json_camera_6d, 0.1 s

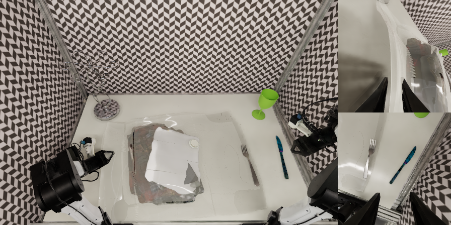R 524 140 790, -10 44 89, 90 -34 27, 62. L -278 198 929, 50 -21 84, 71 -46 -53, 25. Camera 878, 0 -63 -78
{"right": {"position": [0.524, 0.140, 0.790], "rotation": [-0.420, -0.832, 0.363, 0.902, -0.338, 0.269], "gripper": 0.062}, "left": {"position": [-0.278, 0.198, 0.929], "rotation": [-0.496, -0.865, 0.078, 0.711, -0.457, -0.534], "gripper": 0.025}}

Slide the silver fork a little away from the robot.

{"right": {"position": [0.523, 0.140, 0.790], "rotation": [-0.420, -0.832, 0.362, 0.902, -0.338, 0.268], "gripper": 0.061}, "left": {"position": [-0.280, 0.194, 0.928], "rotation": [-0.489, -0.870, 0.058, 0.722, -0.442, -0.532], "gripper": 0.015}}
